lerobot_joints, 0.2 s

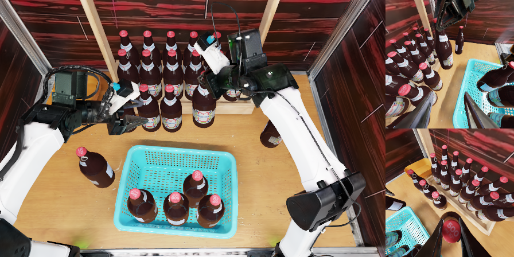R joints 22 108 117 -51 -14 -14, 454 -70 321, 56 51 -66, 68 -73 1, 29. L joints -10 89 78 -33 52 40, 365 105 278, 29 -84 -45, -95 -31 -3, 55. Camera -7 -12 867, 48 -4 -88, -1 -100 3
{"right_j1.pos": 22.1, "right_j2.pos": 107.8, "right_j3.pos": 116.9, "right_j4.pos": -51.0, "right_j5.pos": -14.4, "right_j6.pos": -14.1, "right_grip.pos": 30, "left_j1.pos": -10.3, "left_j2.pos": 89.1, "left_j3.pos": 77.5, "left_j4.pos": -33.2, "left_j5.pos": 51.6, "left_j6.pos": 40.2, "left_grip.pos": 59}

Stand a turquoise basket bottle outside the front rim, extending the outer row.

{"right_j1.pos": 21.8, "right_j2.pos": 110.7, "right_j3.pos": 120.2, "right_j4.pos": -51.0, "right_j5.pos": -19.2, "right_j6.pos": -16.3, "right_grip.pos": 0, "left_j1.pos": -9.2, "left_j2.pos": 91.0, "left_j3.pos": 80.8, "left_j4.pos": -44.1, "left_j5.pos": 57.8, "left_j6.pos": 49.9, "left_grip.pos": 60}
